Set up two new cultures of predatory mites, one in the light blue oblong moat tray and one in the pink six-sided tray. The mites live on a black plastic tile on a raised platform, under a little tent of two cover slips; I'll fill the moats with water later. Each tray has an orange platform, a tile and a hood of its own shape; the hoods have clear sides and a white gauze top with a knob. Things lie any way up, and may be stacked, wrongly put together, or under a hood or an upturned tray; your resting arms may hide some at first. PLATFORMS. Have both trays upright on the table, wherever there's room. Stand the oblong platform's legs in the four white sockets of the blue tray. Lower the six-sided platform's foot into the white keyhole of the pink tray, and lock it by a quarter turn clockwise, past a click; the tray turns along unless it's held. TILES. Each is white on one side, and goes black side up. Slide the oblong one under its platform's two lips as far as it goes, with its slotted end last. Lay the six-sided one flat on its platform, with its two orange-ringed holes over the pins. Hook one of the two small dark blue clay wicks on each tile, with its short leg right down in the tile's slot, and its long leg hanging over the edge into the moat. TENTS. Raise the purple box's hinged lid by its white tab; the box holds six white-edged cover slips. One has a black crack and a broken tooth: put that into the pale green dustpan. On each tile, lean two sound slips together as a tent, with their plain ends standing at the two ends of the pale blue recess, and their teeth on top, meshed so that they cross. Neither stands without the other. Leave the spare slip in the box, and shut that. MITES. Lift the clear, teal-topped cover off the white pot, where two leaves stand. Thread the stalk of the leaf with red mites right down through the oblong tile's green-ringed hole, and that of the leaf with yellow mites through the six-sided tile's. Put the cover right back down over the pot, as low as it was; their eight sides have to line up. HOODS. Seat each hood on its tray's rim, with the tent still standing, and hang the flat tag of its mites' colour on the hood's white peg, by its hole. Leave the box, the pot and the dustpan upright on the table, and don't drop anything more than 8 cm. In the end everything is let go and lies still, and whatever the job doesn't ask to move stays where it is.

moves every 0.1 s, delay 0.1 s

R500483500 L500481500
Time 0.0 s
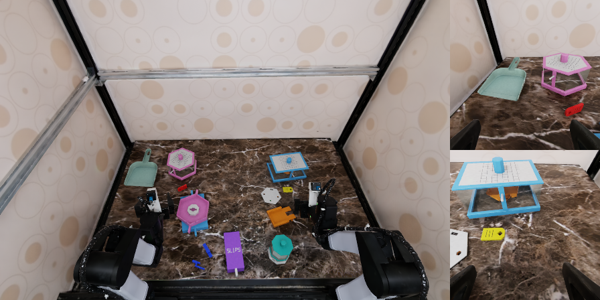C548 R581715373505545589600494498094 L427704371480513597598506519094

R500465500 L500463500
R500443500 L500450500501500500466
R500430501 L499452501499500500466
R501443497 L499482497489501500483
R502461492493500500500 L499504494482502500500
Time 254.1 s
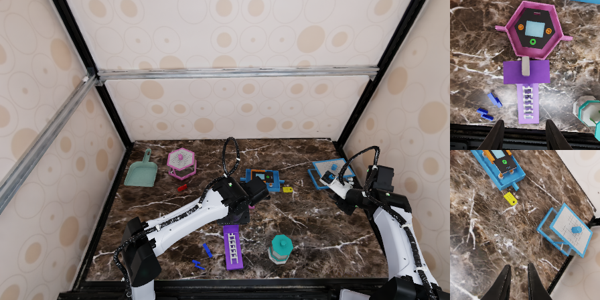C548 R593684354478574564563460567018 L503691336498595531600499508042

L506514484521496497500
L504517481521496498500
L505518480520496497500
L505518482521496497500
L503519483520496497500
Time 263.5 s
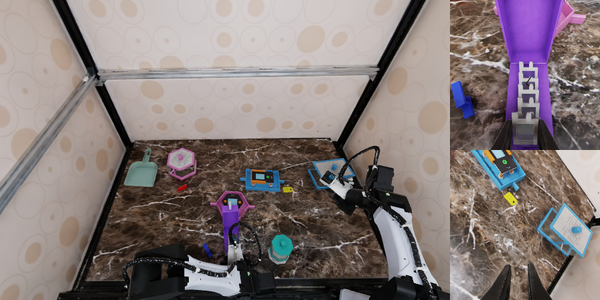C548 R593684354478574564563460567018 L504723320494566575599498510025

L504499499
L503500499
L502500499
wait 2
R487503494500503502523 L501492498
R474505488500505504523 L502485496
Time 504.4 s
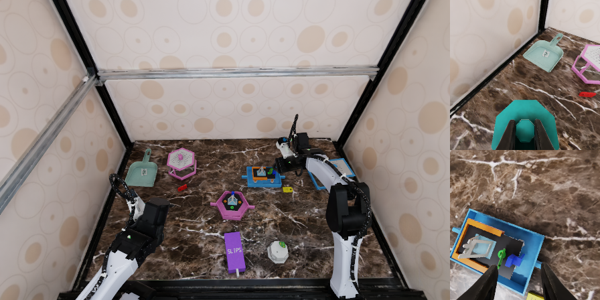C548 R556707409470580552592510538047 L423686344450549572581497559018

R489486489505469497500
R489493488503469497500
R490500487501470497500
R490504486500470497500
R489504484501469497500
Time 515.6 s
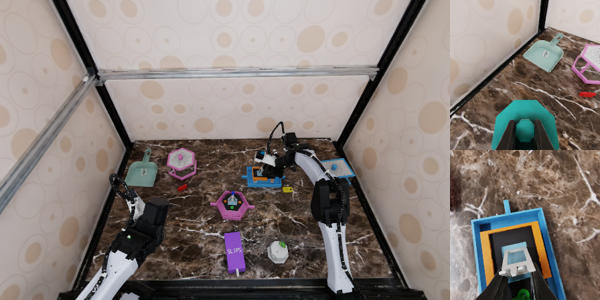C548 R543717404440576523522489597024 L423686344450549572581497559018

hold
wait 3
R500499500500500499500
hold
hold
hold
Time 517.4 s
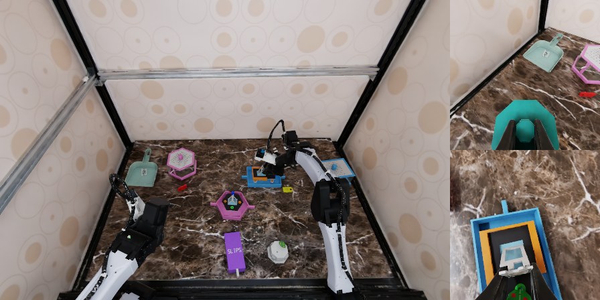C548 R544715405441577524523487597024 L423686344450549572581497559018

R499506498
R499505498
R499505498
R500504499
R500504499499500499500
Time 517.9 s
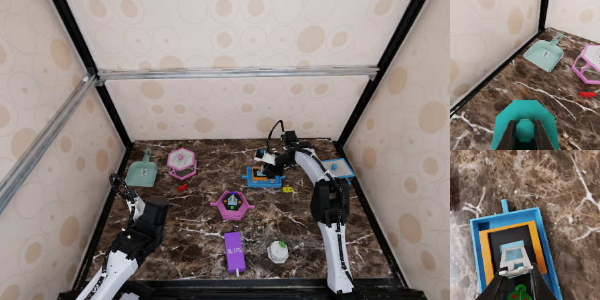C548 R544716405443578524522487597025 L423686344450549572581497559018

R500504499
R500503500499500498500
R500503500
R500502501
R500500502
R501497503
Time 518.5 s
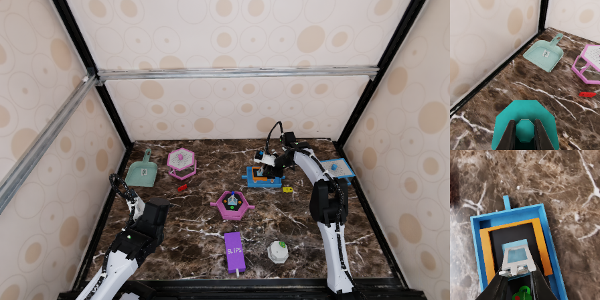C548 R544718404444580522522489597025 L423686344450549572581497559018

R500497502502500499500
R501498502
hold
R500498501501500499500
R500498501
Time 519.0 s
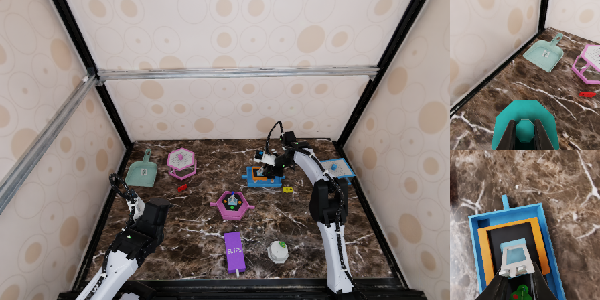C548 R544717405445580523522488597025 L423686344450549572581497559018

R500498501
R500498501501499499500
R500498501
hold
R500501499499500499500
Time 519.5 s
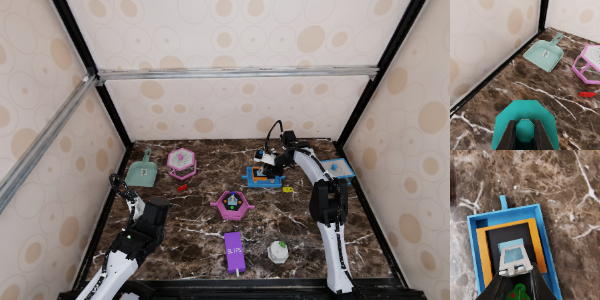C548 R544717405445580524521486597025 L423686344450549572581497559018

R500502498
R501502499
R501503499499500498500
R501504499
R500503500
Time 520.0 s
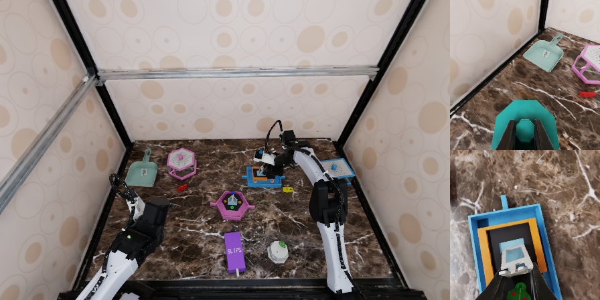C548 R544717405446581523521486597025 L423686344450549572581497559018

R500501500
hold
hold
hold
R500500500
R499500500
R499501500
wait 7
R499502500
R499502500
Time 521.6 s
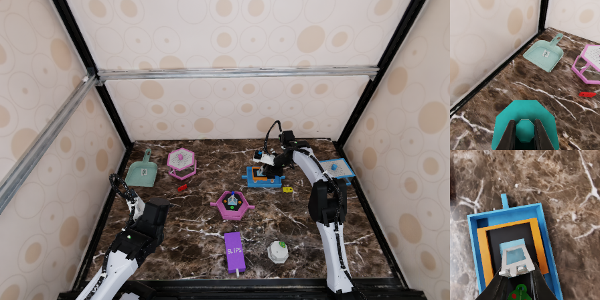C548 R544717405447582523521486597025 L423686344450549572581497559018

R499502499
hold
hold
hold
hold
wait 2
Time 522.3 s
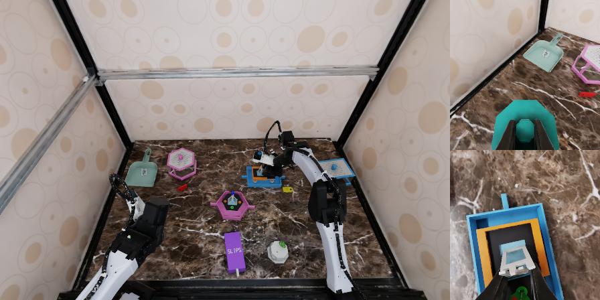C548 R544718405447582523520486597025 L423686344450549572581497559018

hold
hold
R502500499
R503500499499501500500
R503500499
R503500499
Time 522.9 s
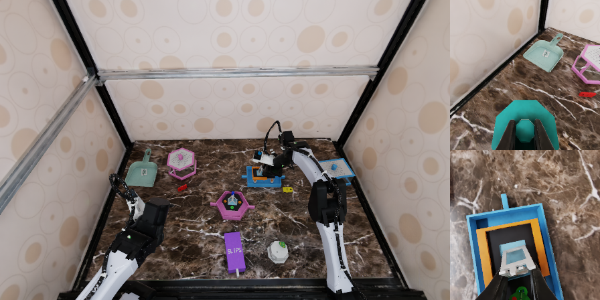C548 R544718405447582523520486597025 L423686344450549572581497559018

R503500499499501501500
R503500499
R503500499
R503500499
R502500499498501502500
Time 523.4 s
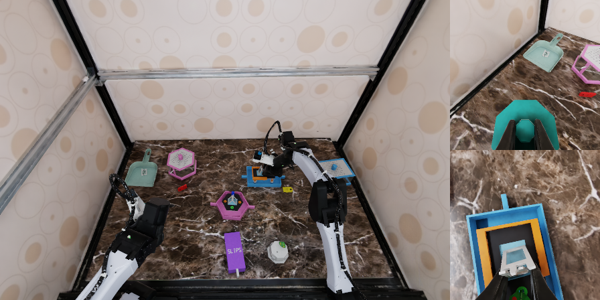C548 R544718405447581524521485597025 L423686344450549572581497559018

hold
hold
hold
R500500499499500502500
hold
hold
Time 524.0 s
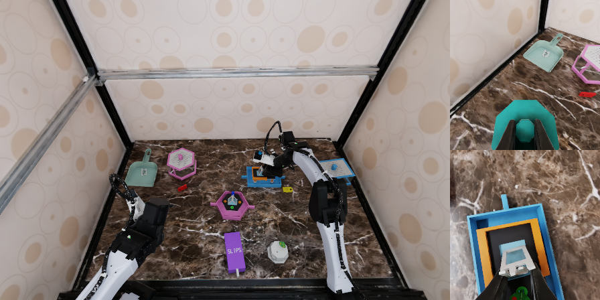C548 R544718405445581523521487597025 L423686344450549572581497559018

R500500500500500502500
hold
hold
hold
hold
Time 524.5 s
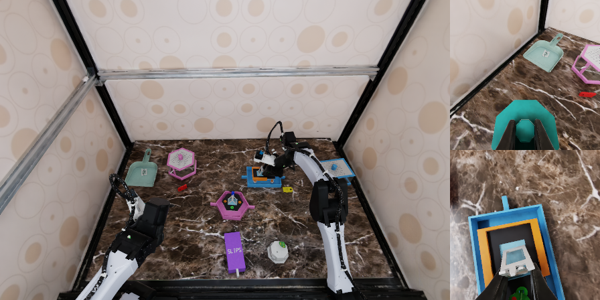C548 R544718405443579522522488597025 L423686344450549572581497559018

R501500501501500500500
hold
hold
hold
R501500500500500501500
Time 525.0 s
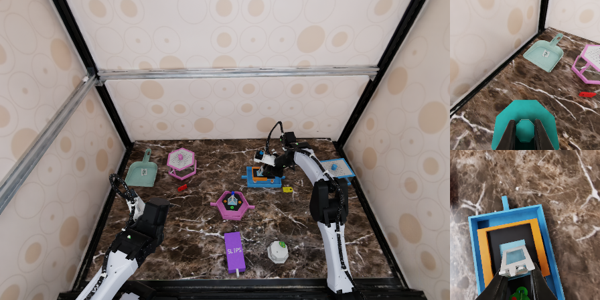C548 R544718405443579523522488597025 L423686344450549572581497559018

hold
hold
hold
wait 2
R500500500500500500514
R500500500500500500512
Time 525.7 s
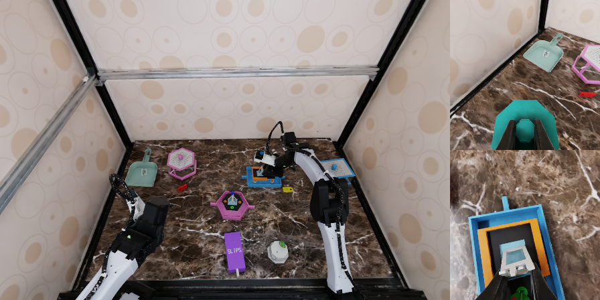C548 R544718405443579522522488597027 L423686344450549572581497559018

R500499501501500500507
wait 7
R501497500
R502495500
R503492499
R505488498
R508479496
R512470495
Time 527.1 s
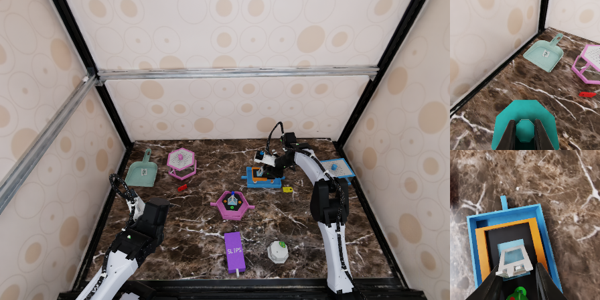C548 R544718404443579522522489597036 L423686344450549572581497559018

R514461496
R514451498504499501500
R508450496505499501500
R503452493504499501500
R494457481501501499500
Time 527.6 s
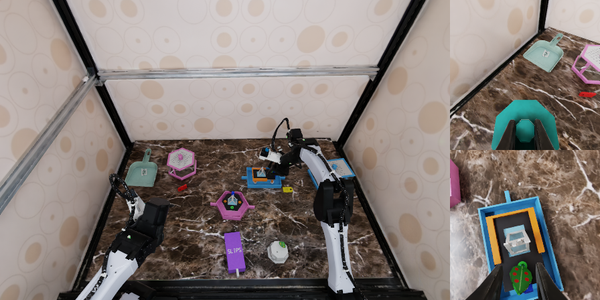C548 R549711402444580520524492597036 L423686344450549572581497559018

R488461472499503498500
R488468475499503498500
R485470472499504498500
R486473470498506498500
R488477464496508497500
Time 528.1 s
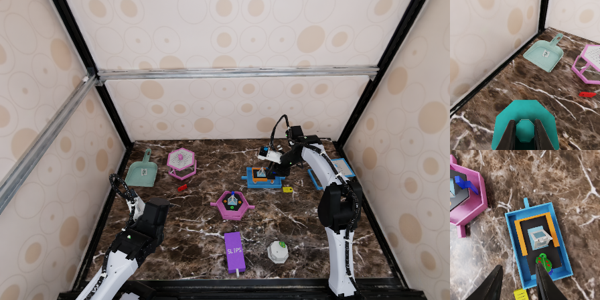C548 R546701390448584517527497596036 L423686344450549572581497559018

R489474464498509497500
R489474464499510497500
R491476464499510497500
R494480465500510497484
R496484465500510497484
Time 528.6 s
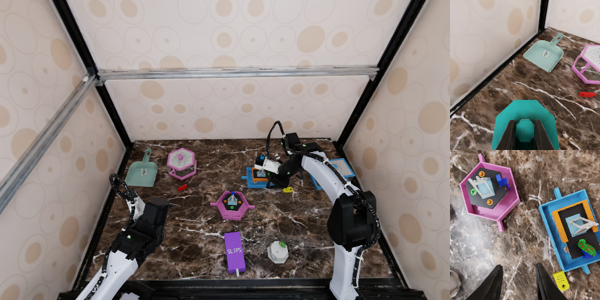C548 R542696373455588515535502594033 L423686344450549572581497559018

R498486464500511497491
R499488465501511497500
R500490465501511497500
R501492470502510497500
R502494473502509498500
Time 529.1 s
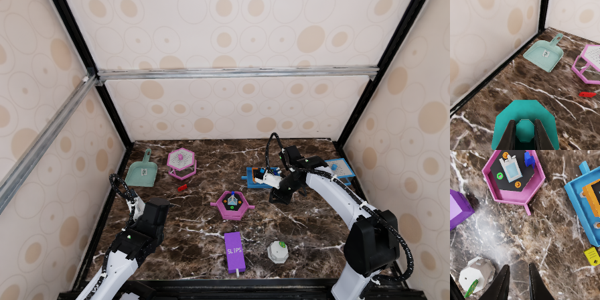C548 R542694355463592514545504589021 L423686344450549572581497559018

R503496474502509498500
R504499474502509498500
R504499475503509498500
R504499478503508499500
R504500481503508499500
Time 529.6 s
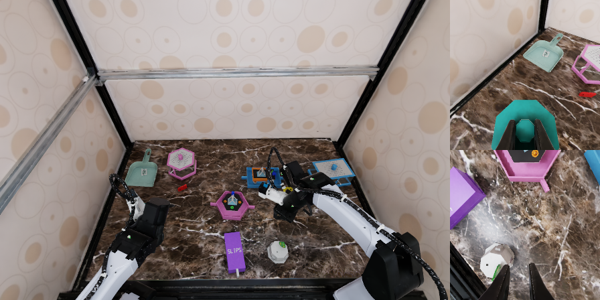C548 R544696340470594515554503584021 L423686344450549572581497559018

R504501483503507499500
R504503483503507499500
R504503485503507499500
R504503486504507500500
R504503488504506500500
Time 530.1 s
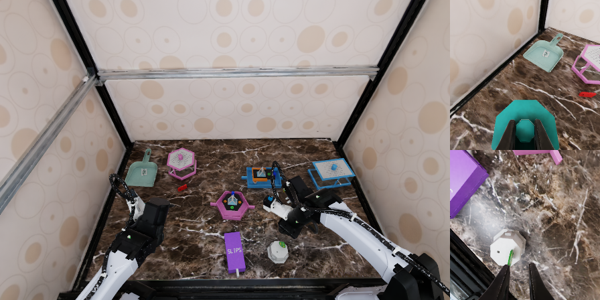C548 R548699329476596516560502580021 L423686344450549572581497559018

R504503489504506500500
R500500496504504501500
R499500498504504501500
R499500500504503501500
R499501498503503501500
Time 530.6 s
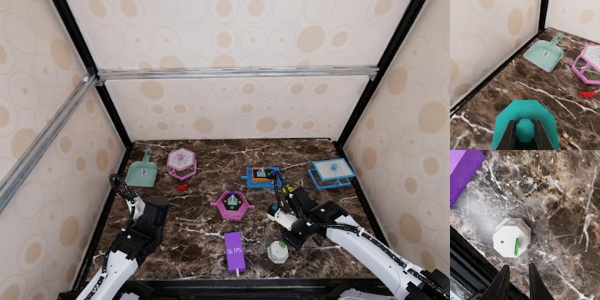C548 R551703323479596518565499576021 L423686344450549572581497559018

R499499499503503501500
R498498500503502501500
R497499501504502501500
R498499500503502501500
R498499500503502502500
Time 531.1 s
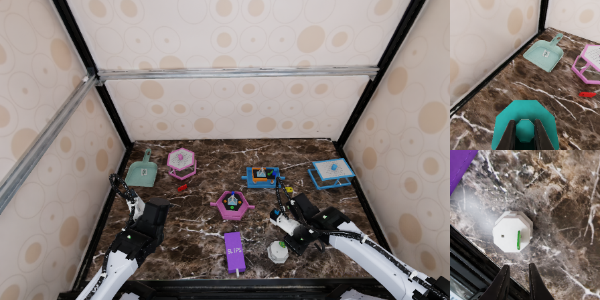C548 R552705319482596519567498574021 L423686344450549572581497559018

R496497503503502502500
R495496505503501502500
R494495506503500502500
R494495507503500502500
R494495507503500502500
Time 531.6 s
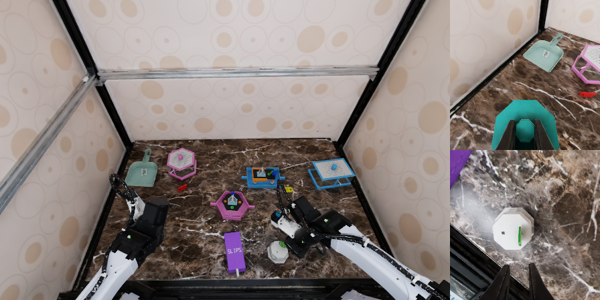C548 R553705318482596519568498573021 L423686344450549572581497559018

R494495507503500502500
R494495506503500502500
R495496505503500502500
R497496504
R498497503
R499497502
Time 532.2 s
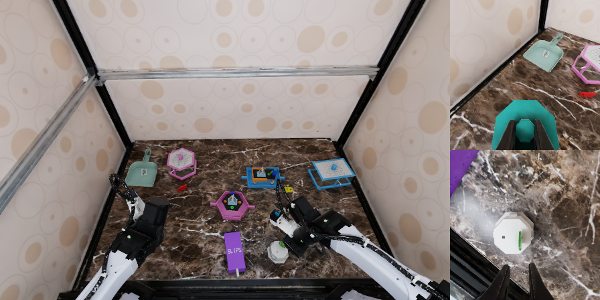C548 R552705319481596521568497573021 L423686344450549572581497559018

R499497502
R500497501
hold
hold
hold
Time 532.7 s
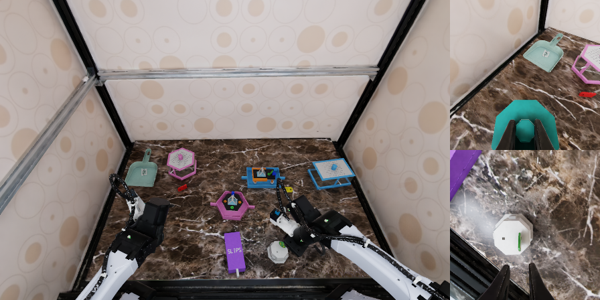C548 R551704320480595522568497573021 L423686344450549572581497559018

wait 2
R499507501
R499512501499500499500
R499512501
R500518500
R500520498498500498500
R500520498498499498500
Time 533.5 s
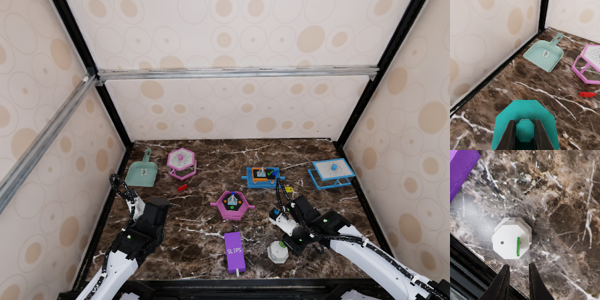C548 R551705321480595524568496573021 L423686344450549572581497559018

R500517498
R499516499
R499517498
R500518498
R500517497
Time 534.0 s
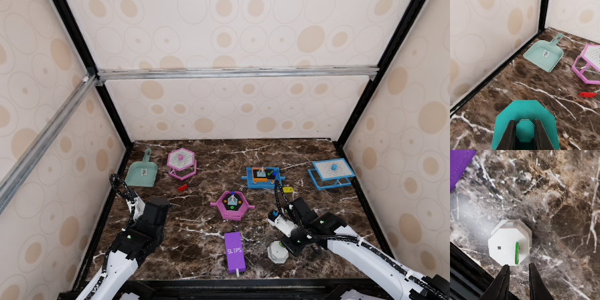C548 R550709321480595524568496573021 L423686344450549572581497559018

R500514497
R501512497
R501511496
R501510495497500498500
R502510495497500498500
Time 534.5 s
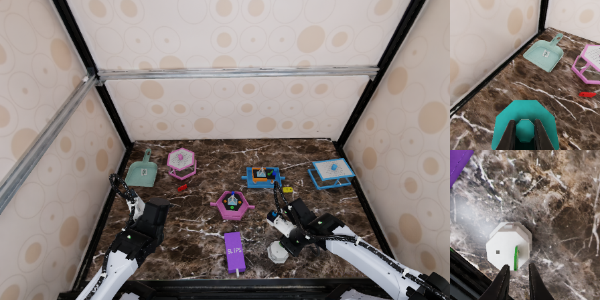C548 R550710322479595524568496573021 L423686344450549572581497559018

R502510495497500498500
R502509495
R501505497
R500502499
hold
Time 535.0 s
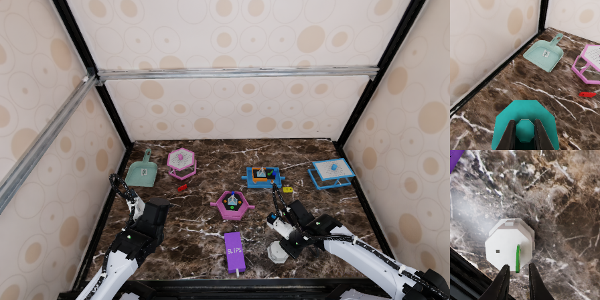C548 R550713321481596522568497573021 L423686344450549572581497559018

hold
R500500500500500500495
R500500500500500500495
R500500500500500500492
R500500500500500500492
R500500499500500500494
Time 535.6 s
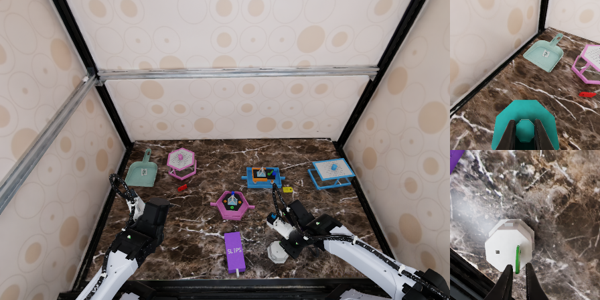C548 R550713321481596522568497573010 L423686344450549572581497559018

R500500499500500500495
R500500500500500500495
R501500500500500500495
hold
hold
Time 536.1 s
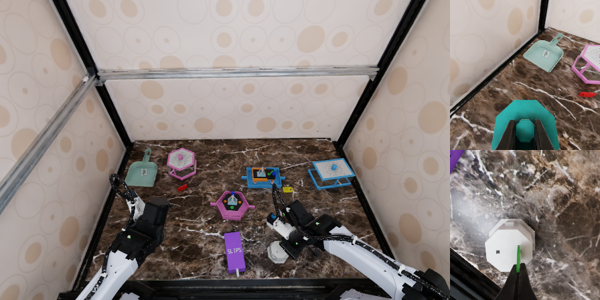C548 R550713321481596522568497573001 L423686344450549572581497559018

hold
hold
R500500500500500500506
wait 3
R499495502
R498491503501500501500
R498487503
R498483503
R498479503
R498477502
R499474500
R500471499
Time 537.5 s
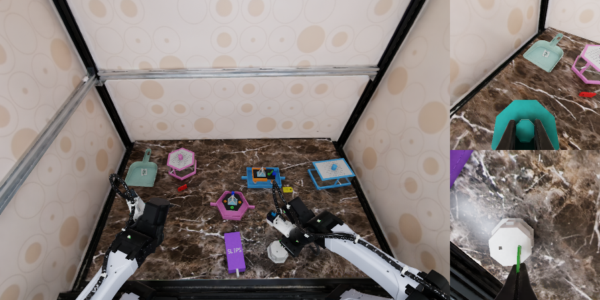C548 R550708321481596522568497573001 L423686344450549572581497559018

R501469498500499500500
R502469497
R502477496
R503487495
R493494503
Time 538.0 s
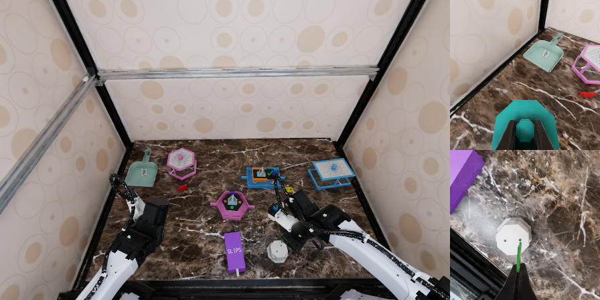C548 R550700322481595523568496573001 L423686344450549572581497559018

R481494514499498500500
R477494519
R477495519
R480494516502499502500
R479493516503498502500
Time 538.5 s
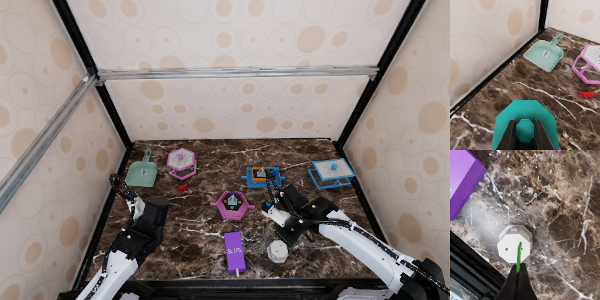C548 R545701326482597519566498575002 L423686344450549572581497559018

R477493518503498502500
R476493520502498502500
R476494521502499502500
R476494520502499502500
R478494518502499502500
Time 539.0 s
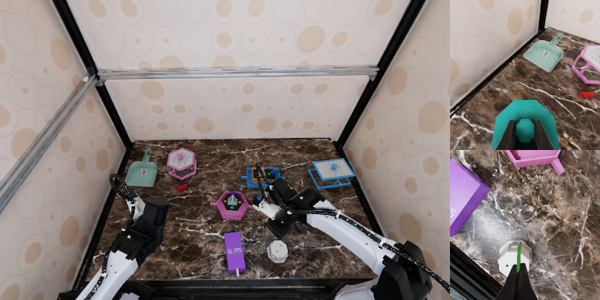C548 R538701332481596519564497576002 L423686344450549572581497559018

R479494517502499502500
R479494517502499502500
R478495517
R476495518502498501500
R476495518
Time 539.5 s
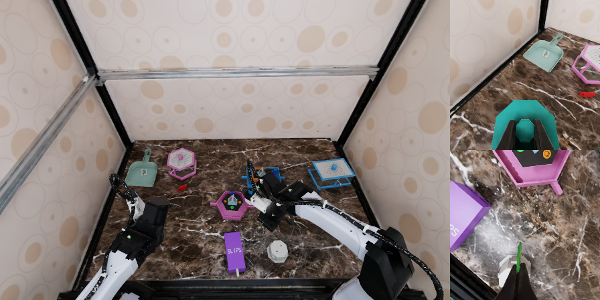C548 R532701338481596519563497577002 L423686344450549572581497559018

R476495518502498501500
R478495517
R480496516501498501500
R481496514
R481497514
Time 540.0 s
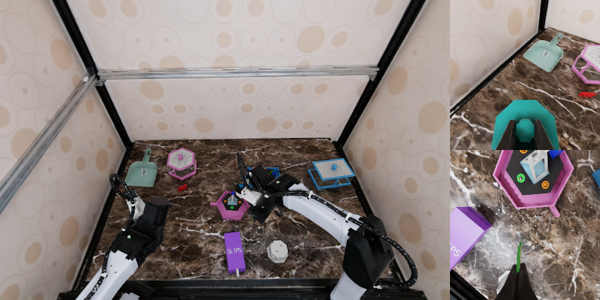C548 R524701345480596520562497579002 L423686344450549572581497559018

R479497513500497500500
R478497514
R478498513499497500500
R480498512499497500500
R482498510499497500500
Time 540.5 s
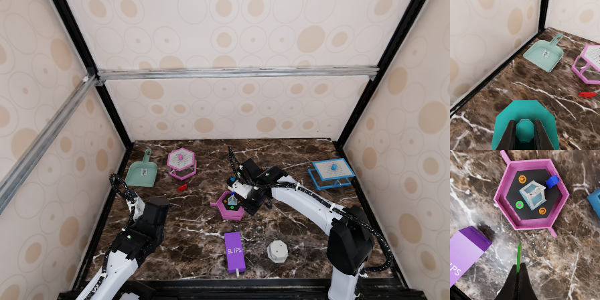C548 R516700353479596520561496580002 L423686344450549572581497559018

R483498509499497499500
R482498509499497499500
R483499508499496499500
R486500506499496499500
R489500504499497499500
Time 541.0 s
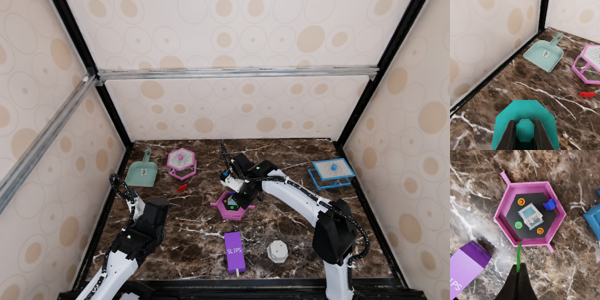C548 R511700358478595520560496580002 L423686344450549572581497559018

R490499503499497499500
R489499503499497499500
R489499502499497500500
R490500502499497499500
R492500501499497499500
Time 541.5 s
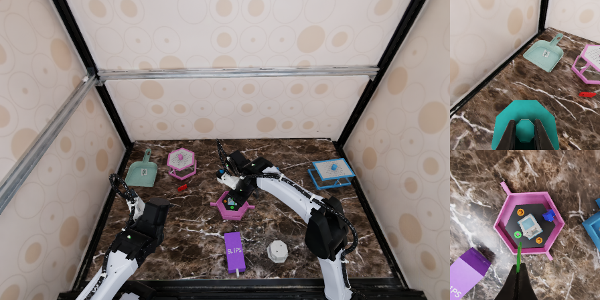C548 R508701360478596520559496581002 L423686344450549572581497559018

R493499500499497500500
R496499497499497499500
R496499497499497500500
R496499497499497500500
R495499497
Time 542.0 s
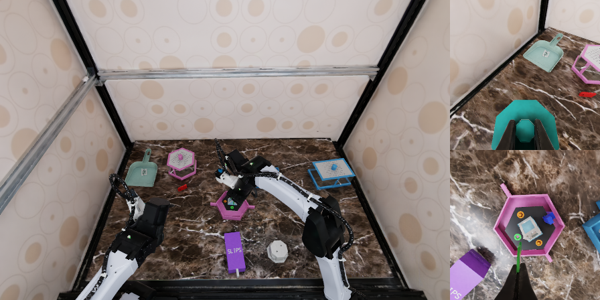C548 R507701361479596520559496581002 L423686344450549572581497559018

R496499497
R497500498
R499500498
hold
hold
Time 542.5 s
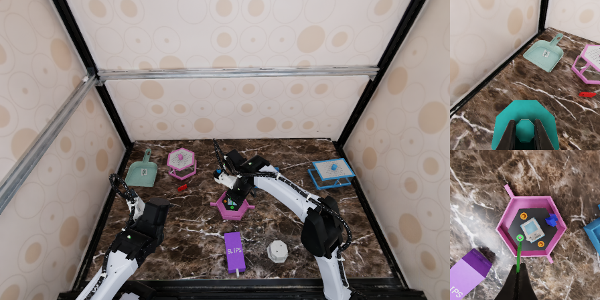C548 R506700360478596519557497582002 L423686344450549572581497559018

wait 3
R500503501
R501506501
R501507501501501501500
R501510501
R500510502
R499504504503501503500
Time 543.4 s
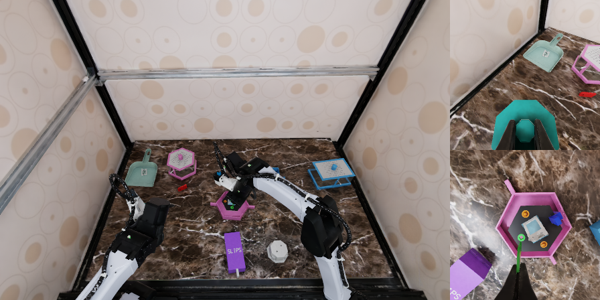C548 R507704360479596517556498583002 L423686344450549572581497559018

R498499504503501503500
R499496504503501503500
R500496503502501502500
R500496503502501502500
R501496503502501502500
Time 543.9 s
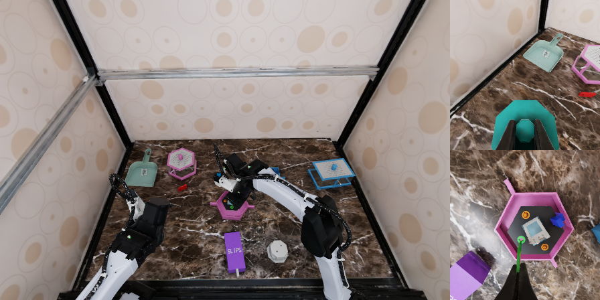C548 R506705360478596517556498583002 L423686344450549572581497559018

R501496502502501502500
R501496502
R500496501
R500496501
R500496500
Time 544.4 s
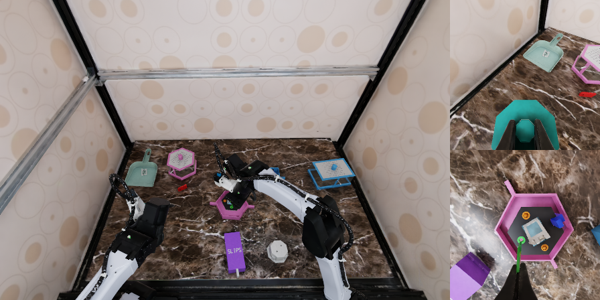C548 R506705360477596519556497583002 L423686344450549572581497559018

R500496500
R500496500
R501496500
R501497500
R500498500
hold
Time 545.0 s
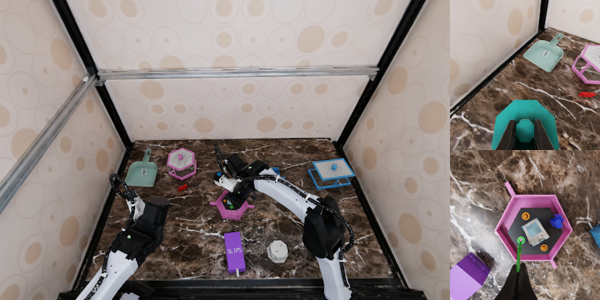C548 R506704360477595519556497583002 L423686344450549572581497559018

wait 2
R500501501
R499500502
R499500502
R499500501
R499502501
R500503500
